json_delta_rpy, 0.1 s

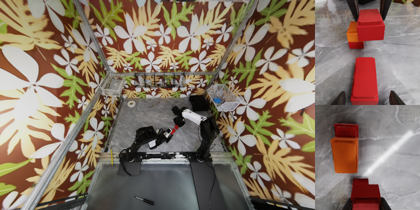R 273 -141 84, -4 -2 -100, -75 -66 5, 31. L 215 -65 25, 60 -73 -34, -77 -63 0, 53. Camera -138 52 922, 64 2 -77, 0 -100 -2

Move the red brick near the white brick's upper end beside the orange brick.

{"right": {"position": {"x": -1.0, "y": 2.7, "z": -2.4}, "rotation": {"roll": 0.2, "pitch": -0.3, "yaw": -0.2}, "grip": 0.00}, "left": {"position": {"x": 0.3, "y": -0.2, "z": -0.2}}}
